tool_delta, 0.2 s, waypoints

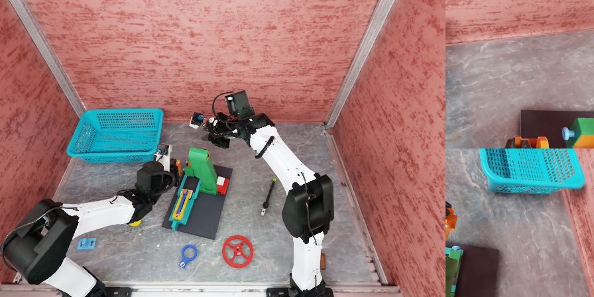R -52 627 571, -69 61 39, 15 -40 90, 26. L -173 731 530, 21 34 92, 98 -1 -22, 6. Camera 882, 1 78 63, 100 -1 0

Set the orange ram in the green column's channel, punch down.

R497499501501500501499 L516510498501508498494
